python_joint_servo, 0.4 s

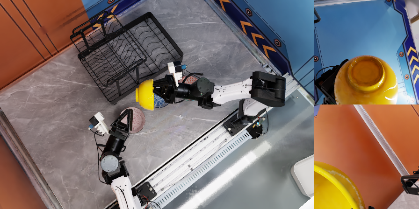R joints 45 83 32 70 -6 38, 284 1 313, 59 73 33, 74 -35 -57, 6. L joints -13 56 20 57 46 -100, 245 123 322, 46 -85 26, -22 17 96, 93. Camera -53 215 1426, 23 -17 -96, -60 -80 0
right.servo_j([0.778, 1.455, 0.562, 1.220, -0.100, 0.669])
right.gripper.move(0.006)
left.servo_j([-0.224, 0.969, 0.354, 0.990, 0.807, -1.741])
left.gripper.move(0.093)

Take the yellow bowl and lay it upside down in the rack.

right.servo_j([0.778, 1.455, 0.562, 1.219, -0.100, 0.672])
right.gripper.move(0.000)
left.servo_j([-0.315, 1.009, 0.402, 0.943, 0.667, -1.685])
